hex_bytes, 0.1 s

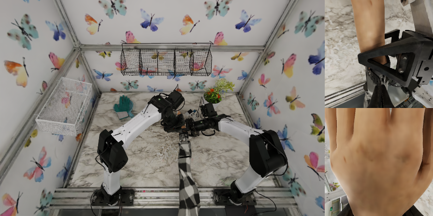R 114 729 425, -87 49 -1, 49 87 2, 61. L 98 660 387, 48 88 -2, 88 -48 4, 2. Camera 881, 1 78 63, 100 -1 0

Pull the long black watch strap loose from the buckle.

7FE8047FD800800800C5E800800800800800800FFF
